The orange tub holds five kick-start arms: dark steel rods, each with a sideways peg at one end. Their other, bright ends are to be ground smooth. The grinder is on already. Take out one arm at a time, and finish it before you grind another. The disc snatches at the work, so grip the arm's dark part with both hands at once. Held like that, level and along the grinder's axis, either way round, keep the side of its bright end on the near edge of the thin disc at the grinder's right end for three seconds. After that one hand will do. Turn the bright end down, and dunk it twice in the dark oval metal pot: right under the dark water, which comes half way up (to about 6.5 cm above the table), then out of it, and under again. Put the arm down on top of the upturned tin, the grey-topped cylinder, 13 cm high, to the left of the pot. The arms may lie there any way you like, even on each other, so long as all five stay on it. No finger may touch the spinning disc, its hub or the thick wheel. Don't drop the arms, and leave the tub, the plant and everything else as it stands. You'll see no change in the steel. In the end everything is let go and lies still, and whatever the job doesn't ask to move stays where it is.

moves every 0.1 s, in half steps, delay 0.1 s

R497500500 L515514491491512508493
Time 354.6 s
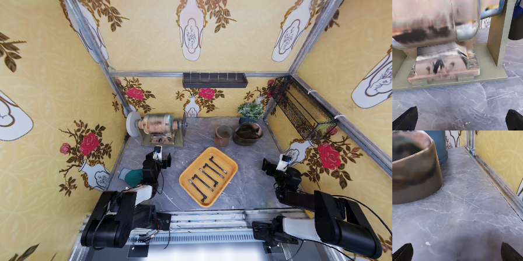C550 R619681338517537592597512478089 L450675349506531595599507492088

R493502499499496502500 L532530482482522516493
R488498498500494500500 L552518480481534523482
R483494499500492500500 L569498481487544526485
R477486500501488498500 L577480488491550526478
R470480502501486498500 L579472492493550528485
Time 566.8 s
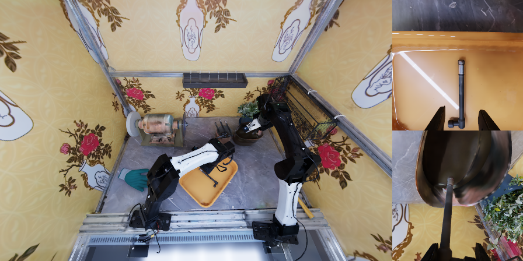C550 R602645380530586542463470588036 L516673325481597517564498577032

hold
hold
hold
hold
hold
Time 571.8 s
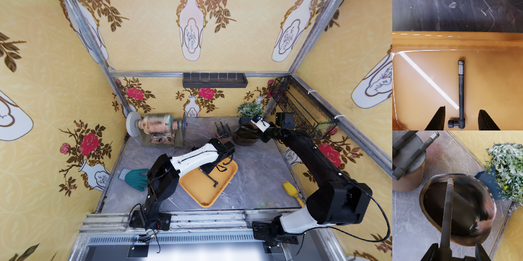C550 R590648369484569571577464552036 L516673325481597518564498577032

R429454540540536553490
R429452543541538554490
R427456539539534550490
R429454537537530546490
R444450534534524538490
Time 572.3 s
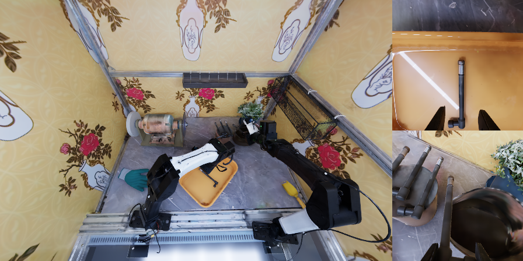C550 R575654372484558580593481532036 L516673325481597518564498577032

R449454534530520532490
R458466533526518529490
R459476528523514526490
R461478525520512524490
R468472523520510519490
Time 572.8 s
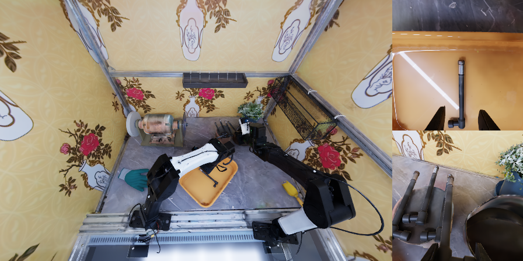C550 R567656374485552584597493522036 L516673325481597518564498577032

R471466523520508516490
R475464521520506516490
R475466521519506515490
R475470518517504514490
R475472518517504511490
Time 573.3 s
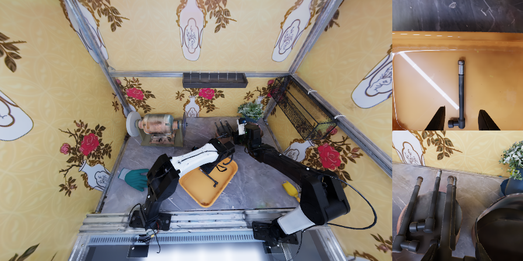C550 R563657376486549586598498517036 L516673325481597518564498577032

R476470517517502511490
R482468516515502510490
R487464516516502508490
R489464514516500508490
R489464514515500507490
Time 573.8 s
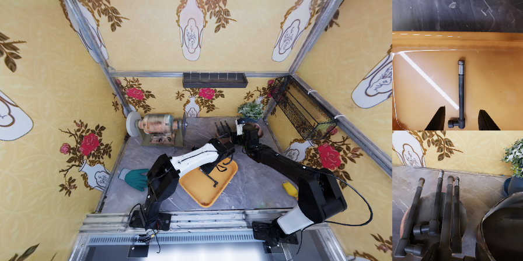C550 R562658376487548587599499516036 L516673325481597518564498577032

R487464513515498507490
R490468512513498506490
R492472509512498504490
R495480506507500503490
R496488505
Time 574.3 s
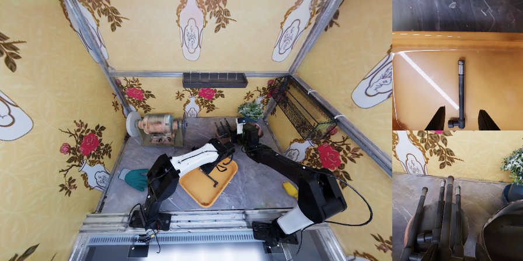C550 R561654378485543589599501516036 L516673325481597518564498577032

R497494500
R500496500
R500496500
R500496500
R500496500
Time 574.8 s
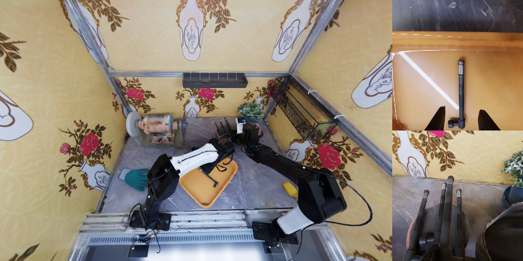C550 R560654378485542589599501516036 L516673325481597518564498577032

R500496500
hold
R500496500
R500496500
R500496500
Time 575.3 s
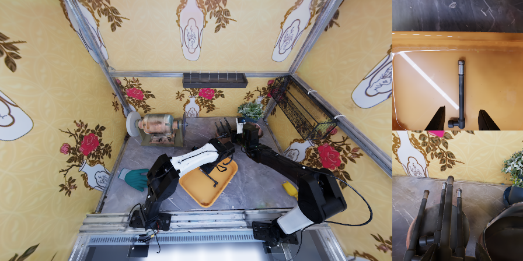C550 R560654378485542589599502516036 L516673325481597518564498577032

hold
hold
hold
hold
hold
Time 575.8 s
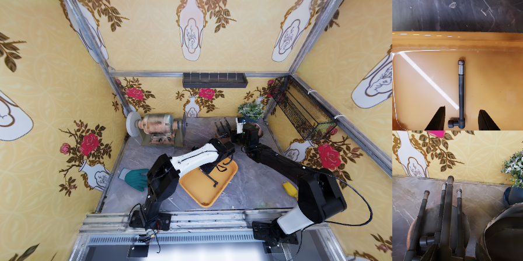C550 R560653378485542589599502516036 L516673325481597518564498577032

hold
hold
hold
hold
hold
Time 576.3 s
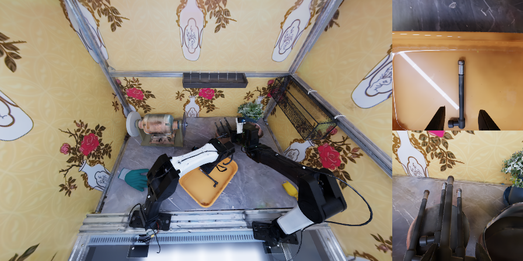C550 R560654378485542589599501516036 L516673325481597518564498577032

hold
hold
hold
hold
hold
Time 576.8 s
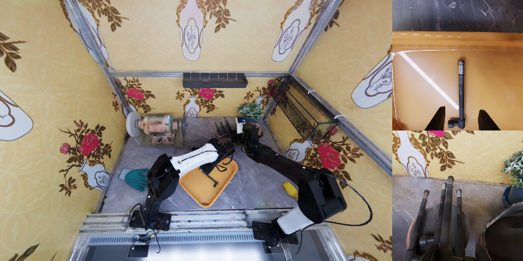C550 R560654378485542589599501516036 L516673325481597518564498577032

hold
hold
hold
hold
hold
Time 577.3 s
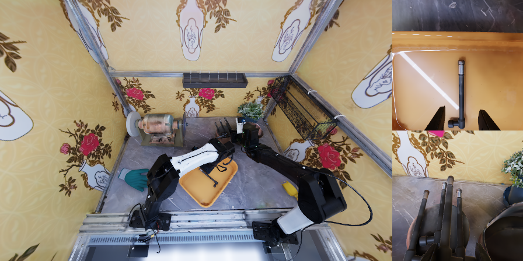C550 R560654378485542589599501516036 L516673325481597518564498577032

hold
hold
hold
hold
hold
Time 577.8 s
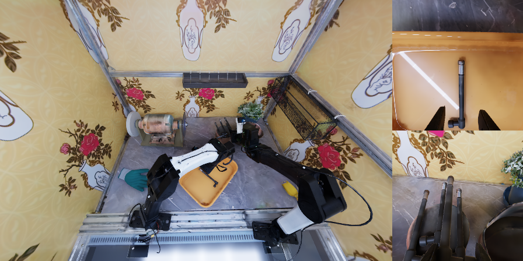C550 R560654378485542589599501516036 L516673325481597518564498577032

hold
R501502506503498497490 L512516507504500495500
R498508512504498495490 L526532516506502489500
R497522516502498494490 L520560514503502493500
R498534522501496493490 L515574510
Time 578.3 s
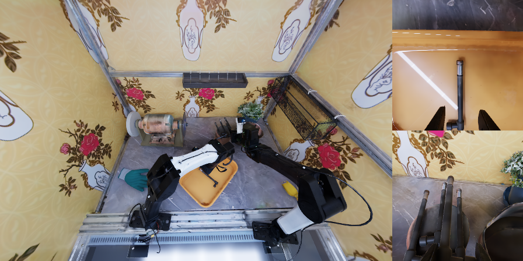C550 R560653378485542590599501516036 L517677325483597519564496577032

R498542522499496492490 L511574506501502498500
R500546516496498492490 L511570506
R501542511498498493490 L512564507500502500500
R502534510 L508564506
R502534510 L505558504
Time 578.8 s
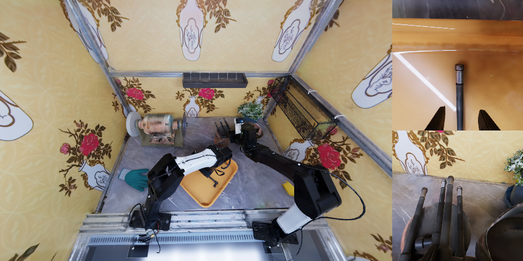C550 R560657380485542589599499517036 L516687325484597519564496577032

R503538505 L503552503497502503500
R505542504497498495490 L503542503
R504544501495498493490 L503540503
R504548501495498493490 L500540500
R506550499494498495490 L498540499496502505500
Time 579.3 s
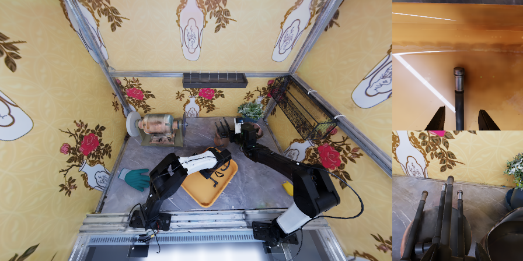C550 R559656381485541590599499517036 L516692325484597519564496577032

R506552499492498494490 L498542499496502505500
R505552497492500494490 L500538500496502505500
R505552497492498494490 L498534499496502505500
R505552497492498494490 L501528498
R505550497492498494490 L500524497
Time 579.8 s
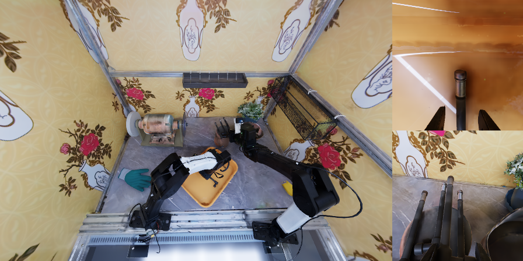C550 R559657381485541590599499517036 L516694325483597519564496577032

R505550497492498494490 L498524499
R505550497492498494490 L498524499496502505500
R505546497494500495490 L498522499
R503528497 L500512497
R501506498
